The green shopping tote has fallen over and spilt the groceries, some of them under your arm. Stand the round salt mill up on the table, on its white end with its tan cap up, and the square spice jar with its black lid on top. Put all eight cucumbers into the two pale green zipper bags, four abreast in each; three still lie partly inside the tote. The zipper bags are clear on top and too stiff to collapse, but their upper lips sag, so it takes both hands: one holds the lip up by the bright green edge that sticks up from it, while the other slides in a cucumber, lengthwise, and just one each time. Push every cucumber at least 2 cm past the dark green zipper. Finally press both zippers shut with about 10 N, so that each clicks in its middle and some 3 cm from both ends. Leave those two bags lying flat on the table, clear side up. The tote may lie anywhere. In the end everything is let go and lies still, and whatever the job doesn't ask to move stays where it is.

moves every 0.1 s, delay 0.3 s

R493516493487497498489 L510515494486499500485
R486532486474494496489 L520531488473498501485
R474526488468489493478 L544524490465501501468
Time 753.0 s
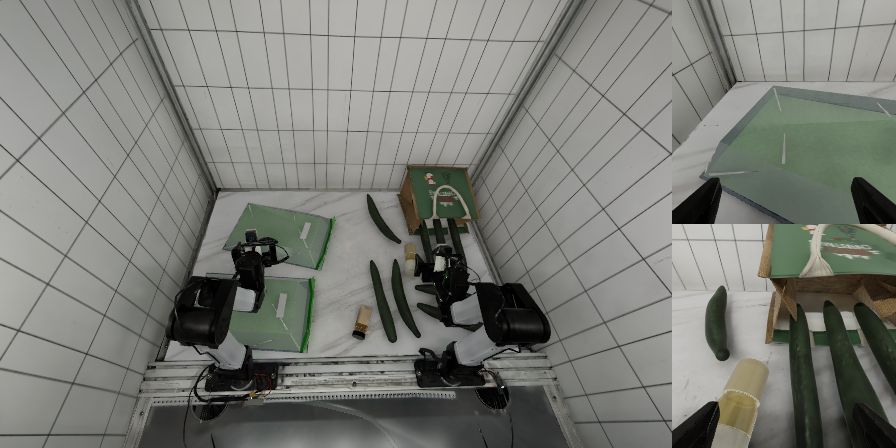C552 R590707380495525597600499505093 L436701386479524595598508520092

R464516493466484492483 L560512492463504501475
R460513502464482492483 L567507491461505504477
R461517506462481492491 L566510486458505507490
R463520517461481492493 L561517482456504513495
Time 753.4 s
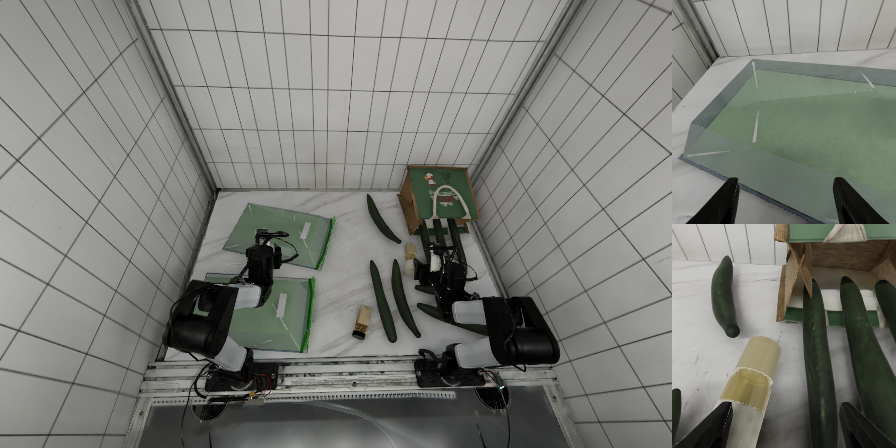C552 R585710378490542590599497512071 L447705386483543589598511513060

R464521524462481492500 L559522480455504518500
R465518531463482492500 L557520479458505522500
R465514533464482493500 L557512481462505524500
R472507535476487494500 L548505491474505518500
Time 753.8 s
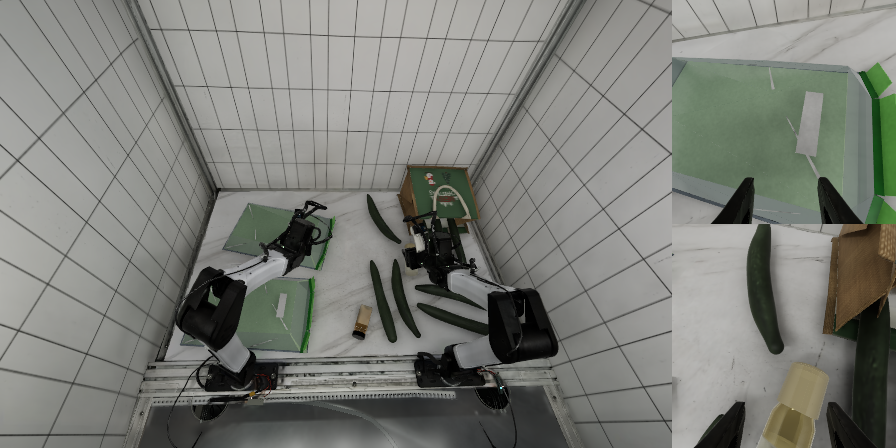C552 R573708388480567572595496530056 L475700391492568573599515497044

R479501534486492496500 L539501500485504512500
R489504512491495498500 L512502495490501509500
R494504501493497499500 L497502493493499507500
R497506492494498499500 L489503490494498506500
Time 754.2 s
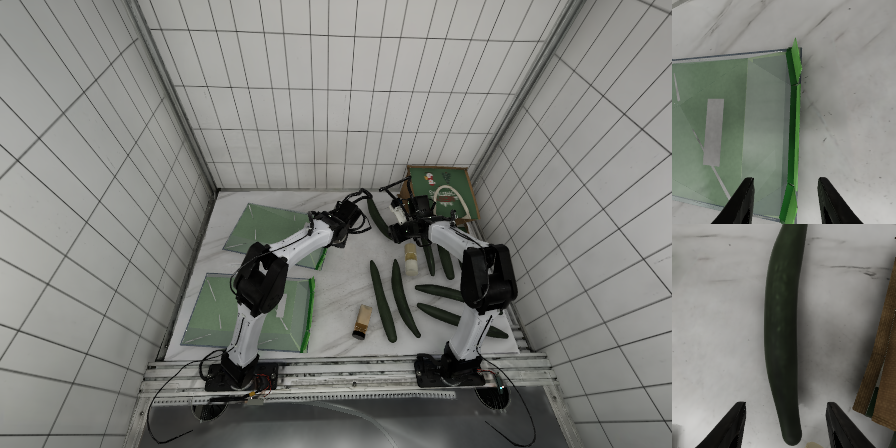C552 R562709408477583551590498544056 L502702394488584552595525482044

R496505493496498500500 L491503492496499505500
R496503497497498500500 L493501496497499504500
R496502498498498500500 L495501497498499503500
R496501498 L496500499
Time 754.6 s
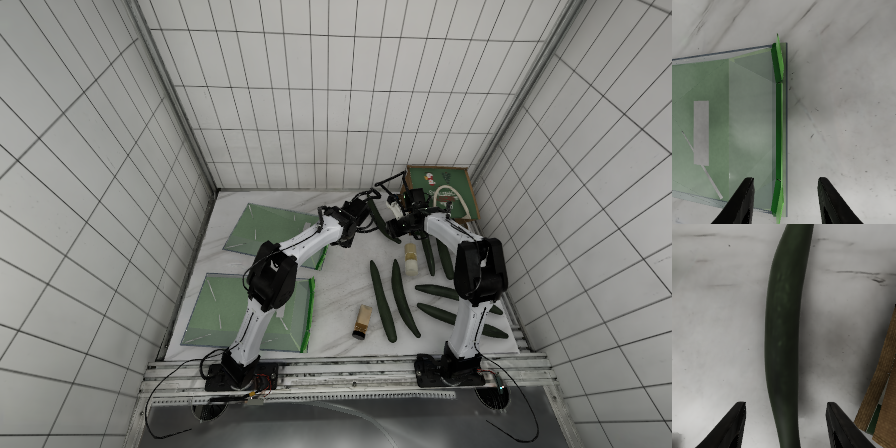C552 R561709410477586546589499545056 L505702394485587548594527479044

R496501499 L497502499
R497500500 L498502500
hold
hold
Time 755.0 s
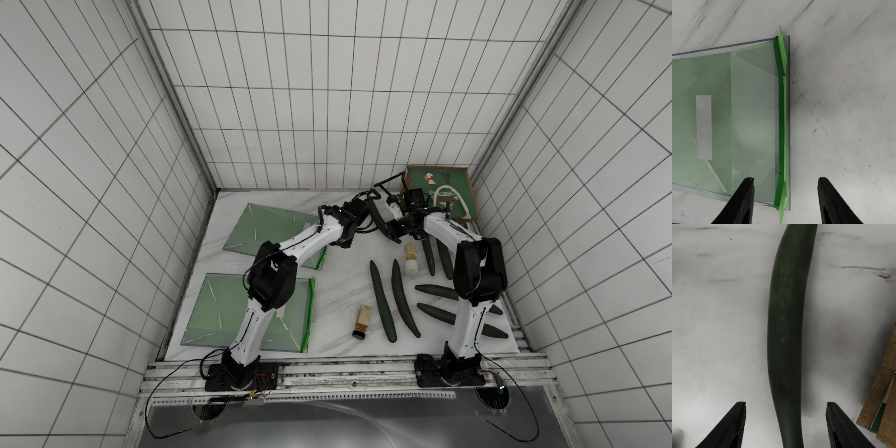C552 R561710409477587545589500546056 L504702393484587546594528479044

hold
hold
hold
hold
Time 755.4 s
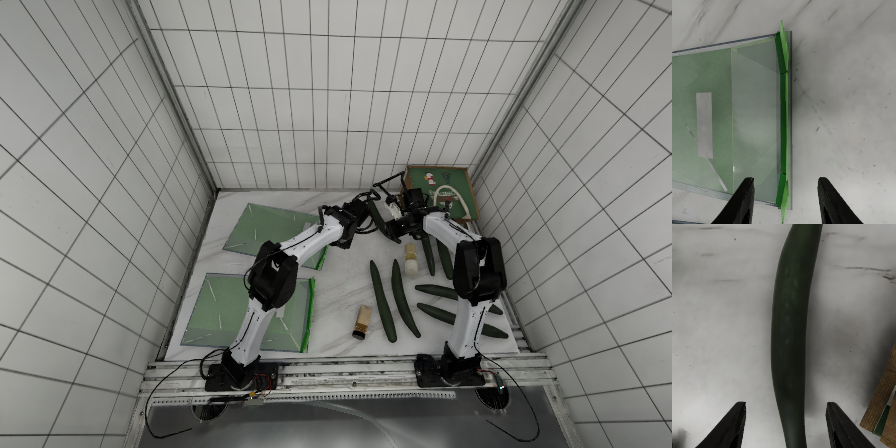C552 R560710409476587544588500547056 L503703392482587545593530479044

R498506510502500500500 L503508508503501498495
R494512519503500500500 L505516516505502496495
R491523526503500500500 L500530519504502497492
R488530528503500501500 L493542519501501499494
R490527522 L490540516499501500500
R493520517502501500500 L491534512498501501500
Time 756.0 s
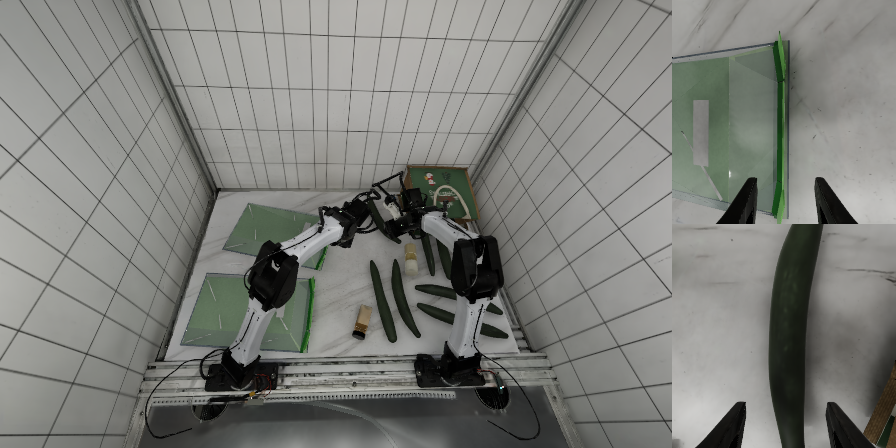C552 R559712412476587544588500547056 L504704395484586548594528480038

R495509513 L494522506
R497503512503501501500 L497515503498501500500
R499500508 L497511499
R500500505 L496510498
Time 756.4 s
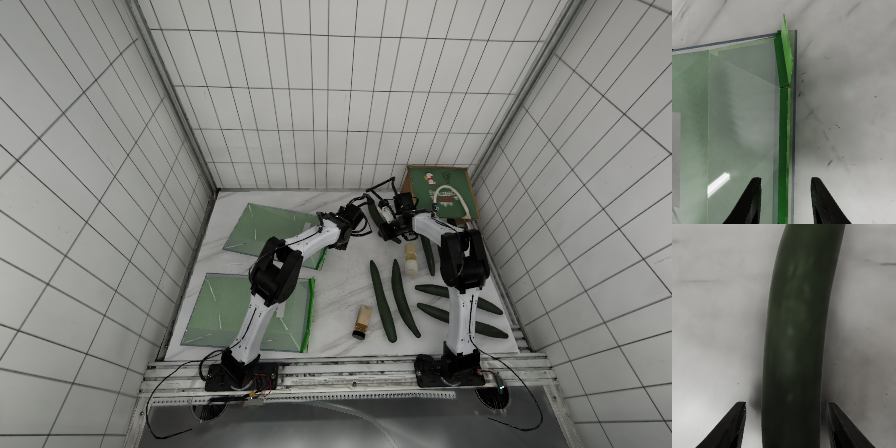C552 R556723416476588542587501549056 L501715399482586548594529481034

R500500504 L496508498
R500500504 L497507498
R501500503 L497507498
R501500503 L497507498
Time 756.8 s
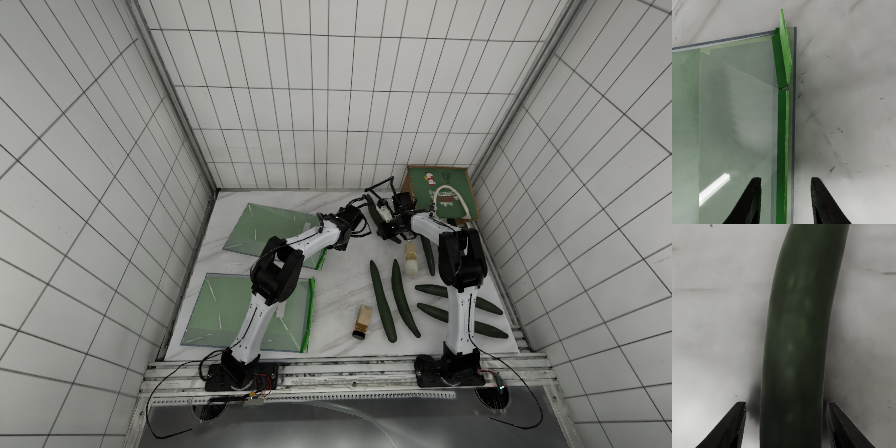C552 R556724417476587543587500549056 L501717400482586548594530481034

R501500502500501500460 L497506498498501500466
R501501501500501500460 L497505498498501500466
R501501500499501500473 L499503498498501500487
R500501500499501500475
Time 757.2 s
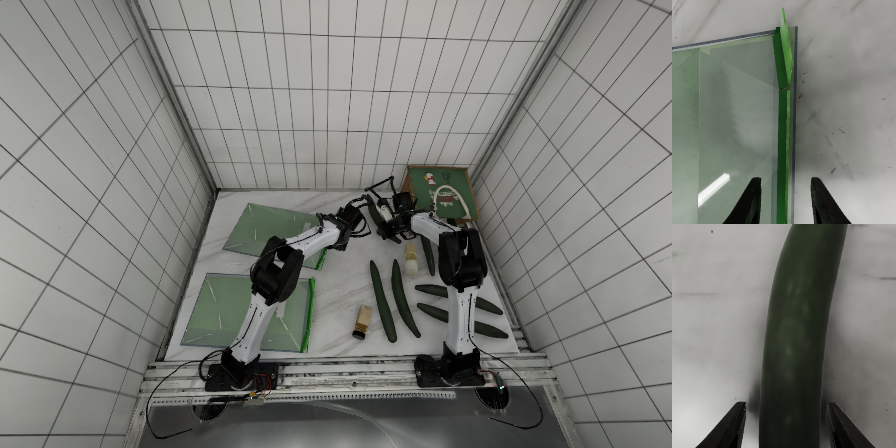C552 R555723418476586544587500549046 L500717400482586547594530481023

R500501500499501500475
R501501500499501500475
hold
hold
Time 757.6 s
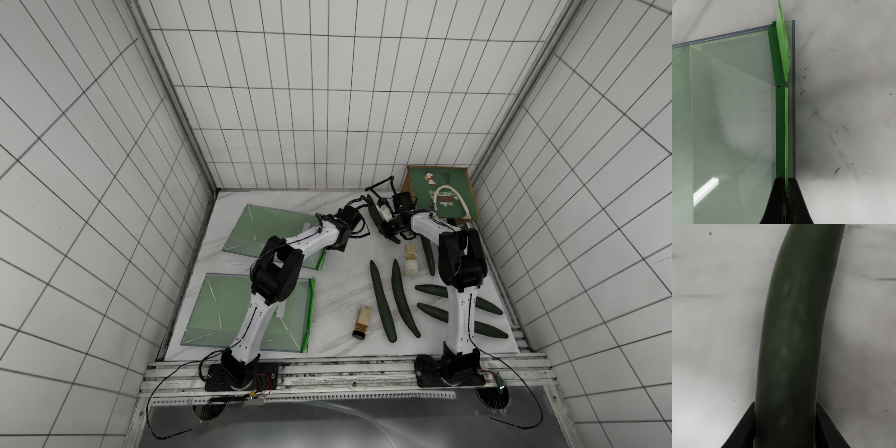C552 R555723418476586544588500548035 L500718399482587546593530480001

hold
R498489492497496500490 L512498498497502488499
R496477485494492500490 L523497497494504476499
R496463470496480500490 L525490497492505464499
R496451458500469501490 L526478494491506457499
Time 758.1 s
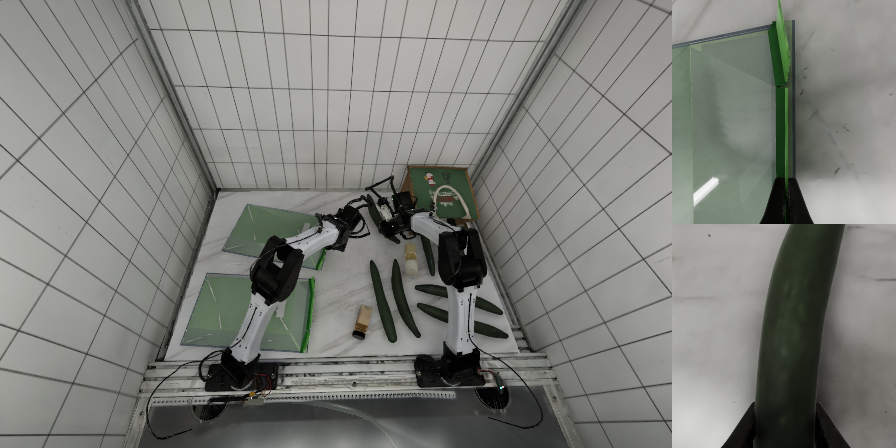C552 R555723419476586544588501548035 L500718399483587546594529480001

R499451449503461502490 L526468492491506454499
R502452446506457503490 L525464492491506454499
R503458456507456503490 L521462493492506454499
R502465462506456502490 L518460494493505455499
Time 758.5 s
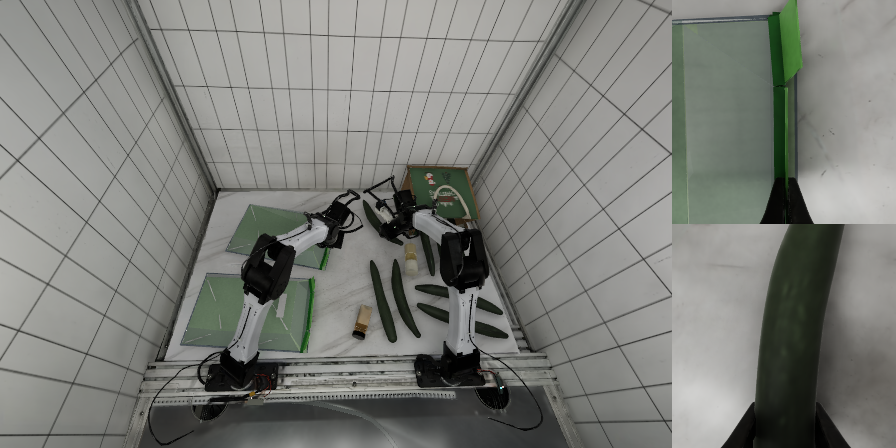C552 R555720407470591529577505564035 L502719400513591539598495480001

R501472468504456501490 L515458495493505455499
R501474472503456500490 L514454496494505454499
R500476482504460498490 L511451498495504454499
R500486487502463496490 L508449499496504455499
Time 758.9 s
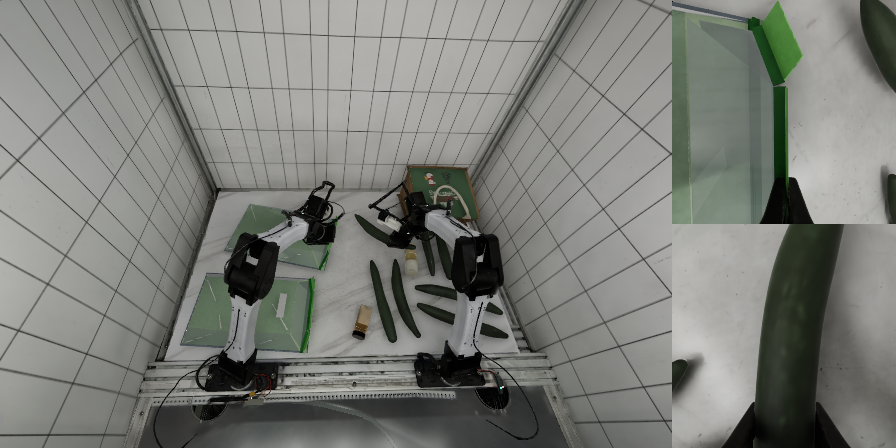C552 R559716395463592514548506588035 L502714399548582530587455482001

R491498492500475496490 L504447502497504455499
R484503498499486496490 L500445503498504455499
R482498498500492499490 L496451502498504457499
R483491499502494503490 L493457501498504460499
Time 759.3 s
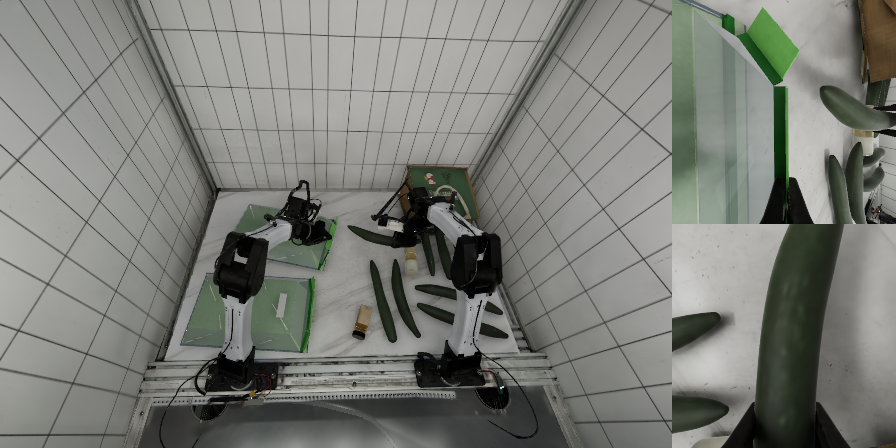C552 R560712394464593506520501598035 L502710399574562524566426488001

R490486499502496505490 L493475501497502472499
R494485499502498505490 L494493502497500482499
R495485500502498505490 L498497501498500490499
R495485499502498504490 L500495501500500494499
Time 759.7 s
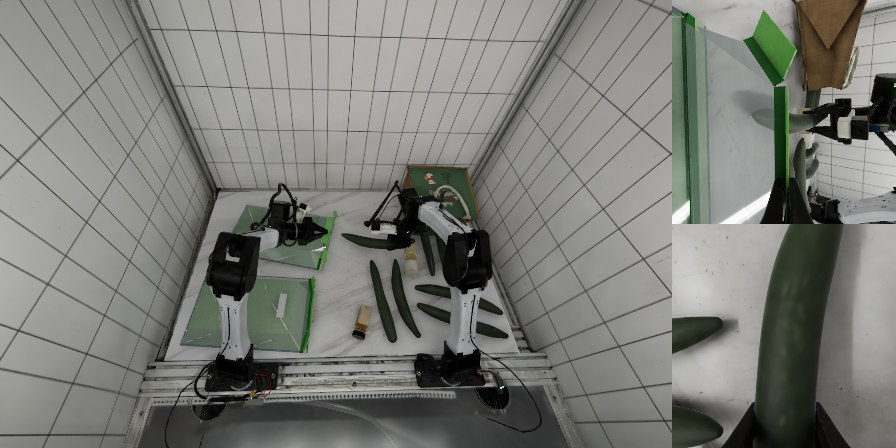C552 R556715394468595501512503599035 L498703400592532524534406494001

R495485499502498504490 L500494500499500496499
R495486499502498504490 L500495499
R496486498502498504490 L500496499
R496488498502498504490 L500496499
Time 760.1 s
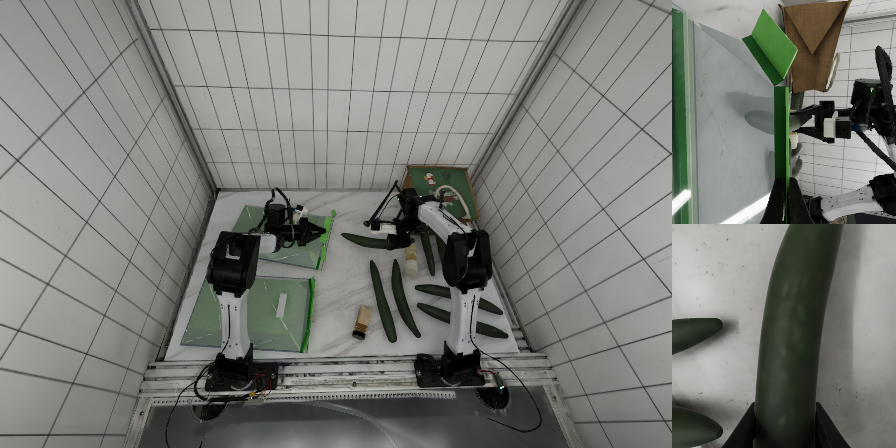C552 R556715394468595502512502599035 L497703400594523524524403497001

R497488499502499503490 L500497499
R498489500502499502490 L501498499
R500490500 L501498499
R500491501
